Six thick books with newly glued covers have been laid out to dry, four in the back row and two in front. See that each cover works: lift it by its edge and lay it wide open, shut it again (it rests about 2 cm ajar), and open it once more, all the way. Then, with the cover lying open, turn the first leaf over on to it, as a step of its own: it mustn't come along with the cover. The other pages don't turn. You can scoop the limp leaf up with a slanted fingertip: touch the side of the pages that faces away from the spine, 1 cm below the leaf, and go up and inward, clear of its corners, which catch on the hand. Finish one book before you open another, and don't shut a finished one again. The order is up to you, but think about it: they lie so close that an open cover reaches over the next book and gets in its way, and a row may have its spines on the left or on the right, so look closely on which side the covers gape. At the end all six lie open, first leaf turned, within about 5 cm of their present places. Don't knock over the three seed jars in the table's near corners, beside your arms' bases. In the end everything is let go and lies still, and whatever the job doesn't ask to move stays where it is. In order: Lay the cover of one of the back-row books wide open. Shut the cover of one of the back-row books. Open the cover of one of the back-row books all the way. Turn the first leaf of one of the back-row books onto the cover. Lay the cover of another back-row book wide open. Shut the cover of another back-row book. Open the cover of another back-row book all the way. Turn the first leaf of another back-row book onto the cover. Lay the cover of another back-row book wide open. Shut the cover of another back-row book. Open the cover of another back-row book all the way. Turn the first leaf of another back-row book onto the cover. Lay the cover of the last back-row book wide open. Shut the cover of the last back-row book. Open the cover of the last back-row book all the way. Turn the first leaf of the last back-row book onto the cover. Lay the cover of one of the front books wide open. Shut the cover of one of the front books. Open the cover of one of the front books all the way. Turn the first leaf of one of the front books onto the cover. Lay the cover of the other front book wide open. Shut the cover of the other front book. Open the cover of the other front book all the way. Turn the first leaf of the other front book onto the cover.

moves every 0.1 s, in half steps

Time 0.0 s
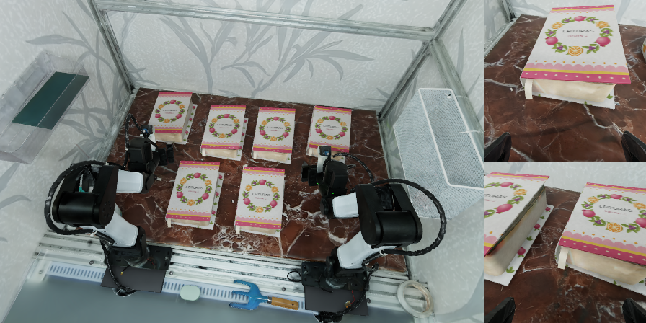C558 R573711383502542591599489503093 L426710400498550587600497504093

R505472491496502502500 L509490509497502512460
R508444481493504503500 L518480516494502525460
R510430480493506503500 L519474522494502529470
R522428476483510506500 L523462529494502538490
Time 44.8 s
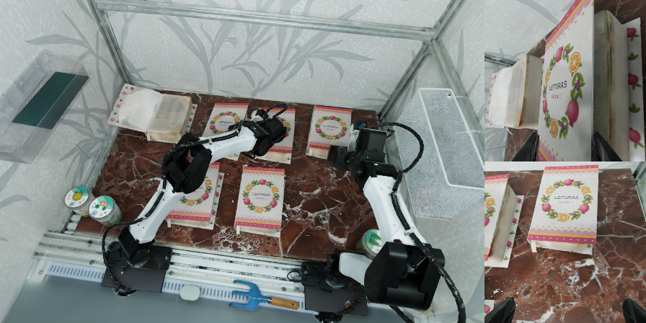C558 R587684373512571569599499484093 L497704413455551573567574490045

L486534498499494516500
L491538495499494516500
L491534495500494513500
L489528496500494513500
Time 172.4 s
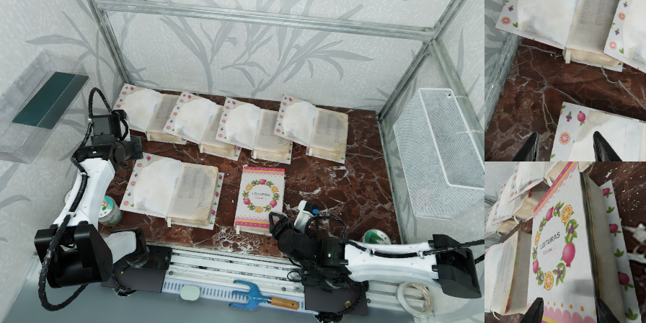C558 R529708329465550579569571485044 L414686381493577564599500511045

R476436496503494470500
R465434497506492457500
R463438496508492452500
R461442496512492450500
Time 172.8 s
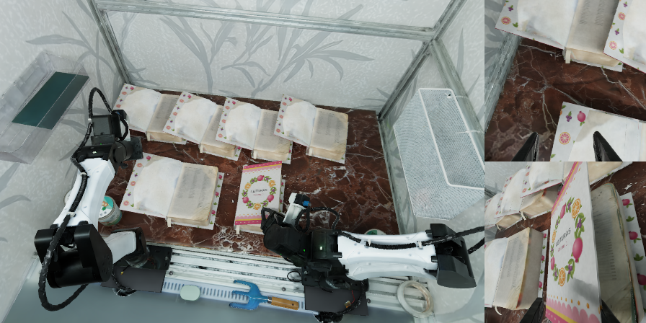C558 R522697329471554579580559489044 L414686381493577564599500511045

R457442498514490449500
R453450500515488448500
R452452501518486449500
R447460501519484447500
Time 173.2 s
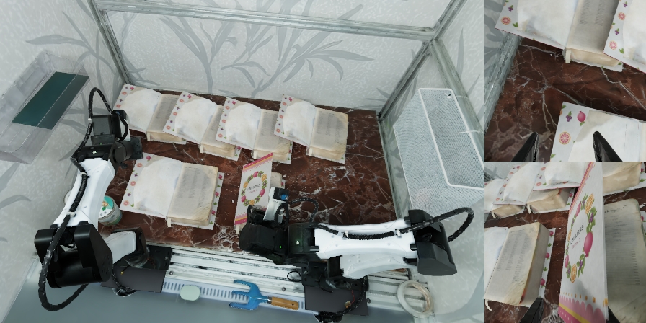C558 R512691328478556580592539498044 L414686381493577564599500511045

R445464501520480444500
R447472505520478444500
R450478506521476446500
R453486509521472446500
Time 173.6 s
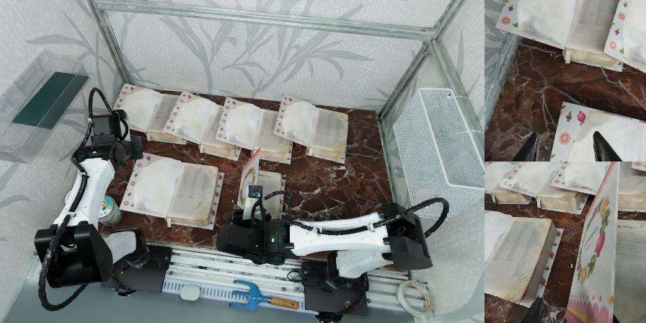C558 R503688329482555582598516510044 L414686381493577564599500511045

R451490510521470446500
R448492511522468448500
R440494513521466450500
R437500516520466453500
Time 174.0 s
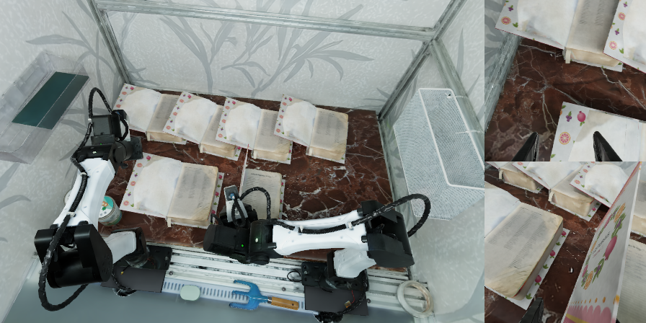C558 R495690330482554583596490527044 L414686381493577564599500511045

R435502517518464454500
R434508520517464457500
R435512522515462457500
R433518516513460458500
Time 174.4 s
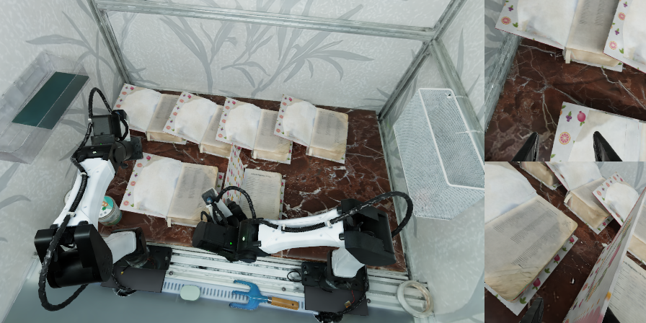C558 R487694333480552583585466541044 L414686381493577564599500511045

R431522513514460460500
R431524508514460460500
R433526507515460462500
R436528506515460462500
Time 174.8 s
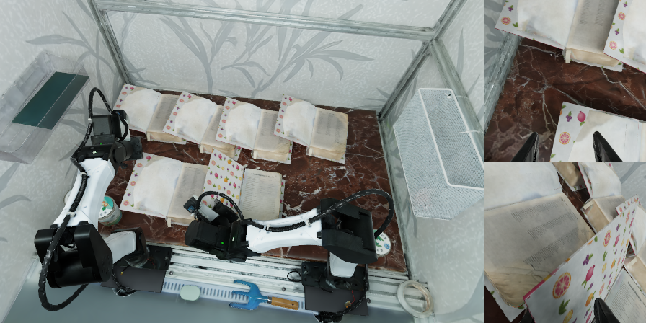C558 R480700334475552582566447553044 L414686381493577564599500511045

R439528507515460462500
R443528505515462466500
R447524505515466471500
R453518502514470478500
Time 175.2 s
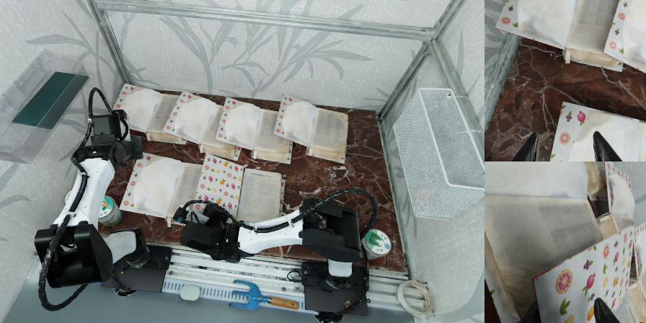C558 R474706335471552580544433559044 L414686381493577564599500511045

R463508502511480486500
R470506501508484489500
R472508502509486491500
R474512501507486492500
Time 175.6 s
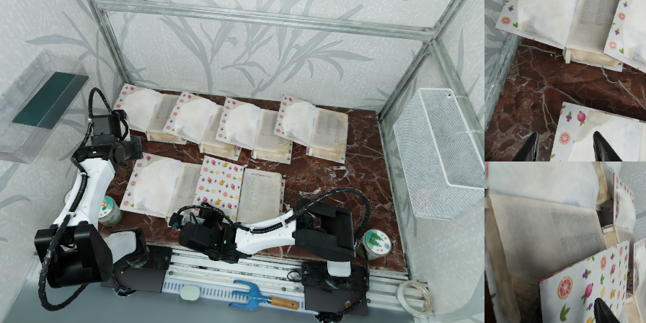C558 R471707335468550580534427559044 L414686381493577564599500511045

R474516501507486492500
R476516500507488492500
R478520501506488490500
R483518501506490493500
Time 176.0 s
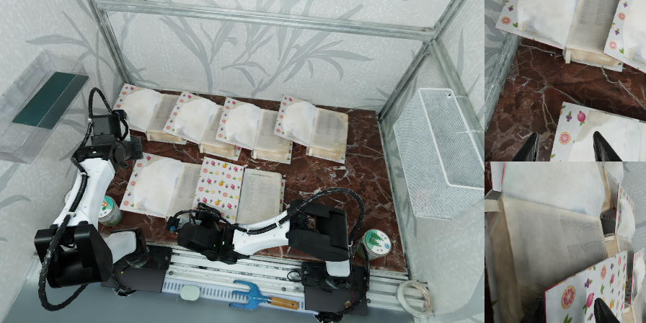C558 R468709335465549580527424559044 L414686381493577564599500511045

R489514501504494494500
R491510500
R495512498
R495512498
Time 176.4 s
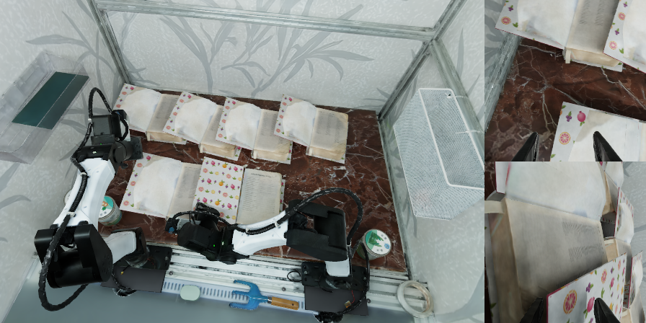C558 R468709335464548580525423558044 L414686381493577564599500511045

R495512498
R495508498
R495502498
R495496498
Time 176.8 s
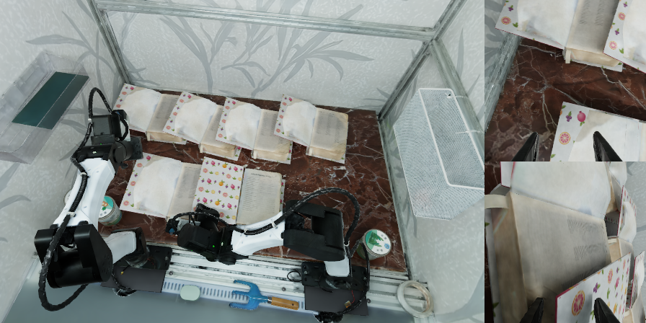C558 R468711335465549580524422558044 L414686381493577564599500511045

R495496498
R495496498
R496496500
R496496500
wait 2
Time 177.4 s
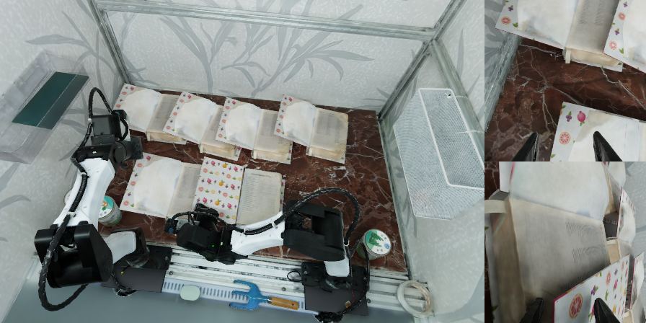C558 R467710336465549580525422558044 L414686381493577564599500511045

hold
hold
R501488473
R499472447
R502470448
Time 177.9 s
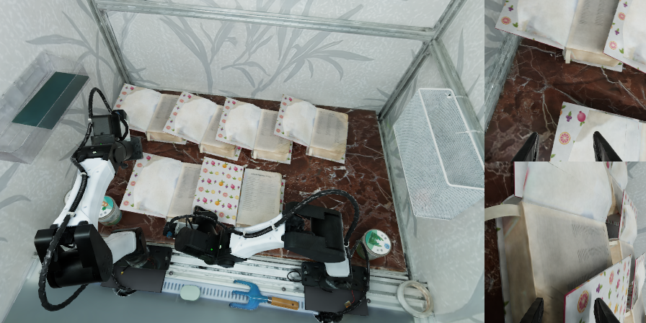C558 R466710331464549579523423559044 L414686381493577564599500511045

R515448462494512510500
R533426485490526520500
R548408499485536529500
R555404499483540535500
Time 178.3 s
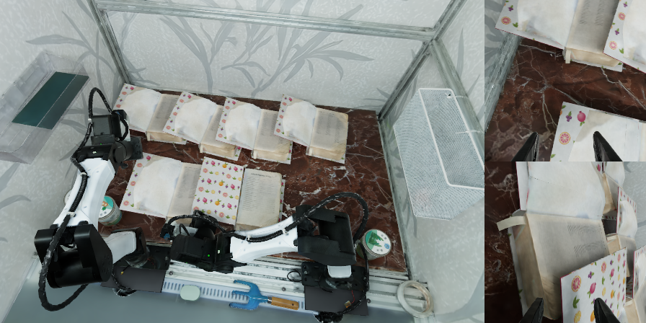C558 R467702327466552578535429562044 L414686381493577564599500511045

R567422502481540535500
R576442502480540534500
R585456506480540534500
R590464513479540534500
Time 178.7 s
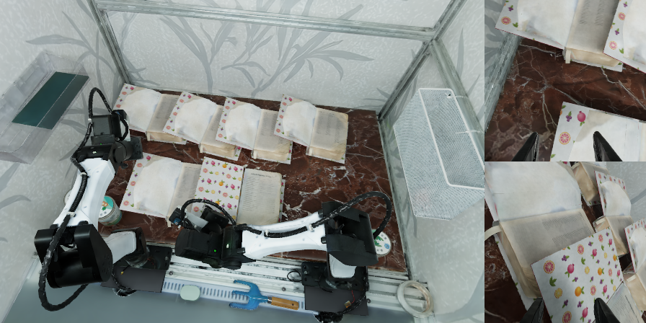C558 R475693327469554579557445560044 L414686381493577564599500511045

R598476516479540534500
R601486521479538534500
R600494524477536535500
R597496523477534535500
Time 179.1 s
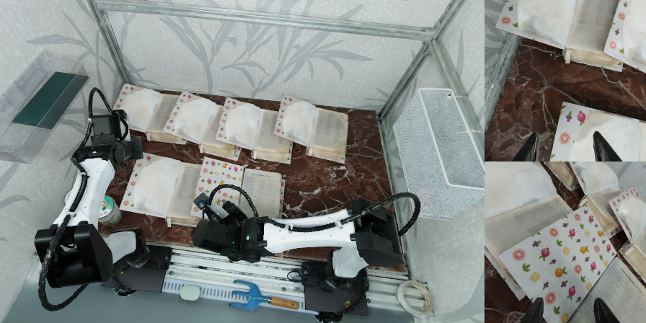C558 R487690330473556578576463553044 L414686381493577564599500511045

R593498524479532536500
R591502524479530536500
R588508523479530536500
R584508522480528538500
